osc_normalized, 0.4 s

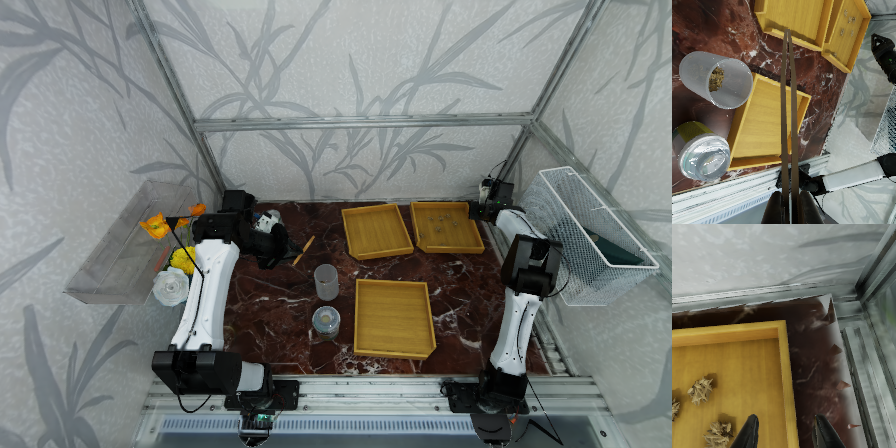R 615 -438 83, 70 -9 -70, -12 -99 1, 34. L 272 196 303, 27 -65 -71, 29 -65 70, 8. Camera -125 69 888, 64 4 -76, 2 -100 -3

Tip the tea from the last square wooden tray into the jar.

[-0.001, -0.001, -0.005, 0.000, 0.000, 0.000, 0.26, 0.000, 0.000, 0.000, 0.000, 0.000, 0.000, 1.00]
